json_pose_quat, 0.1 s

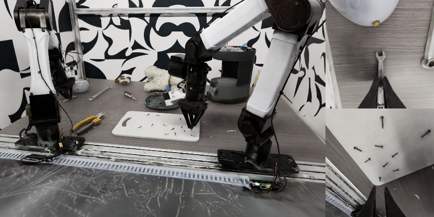R 127 -127 55, 2 4 -100, 89 -46 1, 16. L 380 464 20, 28 -6 -96, -4 -100 5, 8. Camera -550 -138 393, 91 15 -39, 16 -99 0
{"right": {"position": [0.127, -0.127, 0.055], "rotation": [0.009, -0.853, -0.522, -0.019], "gripper": 0.016}, "left": {"position": [0.380, 0.464, 0.020], "rotation": [0.027, 0.989, -0.015, 0.144], "gripper": 0.008}}

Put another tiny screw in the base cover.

{"right": {"position": [0.121, -0.132, 0.044], "rotation": [0.000, -0.853, -0.522, -0.002]}, "left": {"position": [0.397, 0.479, 0.011], "rotation": [0.001, 0.985, -0.003, 0.170], "gripper": 0.000}}
